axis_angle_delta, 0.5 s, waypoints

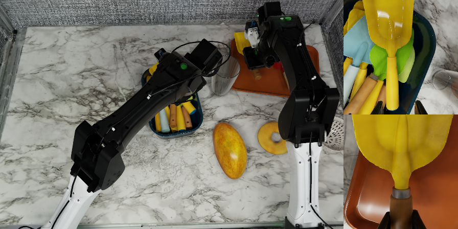R 541 -277 58, 19 4 -98, 20 -98 0, 21. L 426 -39 125, 40 0 -92, 54 -81 23, 32. Camera 8 7 881, 41 -1 -91, -3 -100 0

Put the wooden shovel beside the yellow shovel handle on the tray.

right position: 0.7 -0.1 1.0; rotation: 0.03 -0.93 -0.36 2.9; gripper: 0.0
left position: -0.7 0.3 -0.9; rotation: 0.67 0.74 0.11 2.8; gripper: 3.1
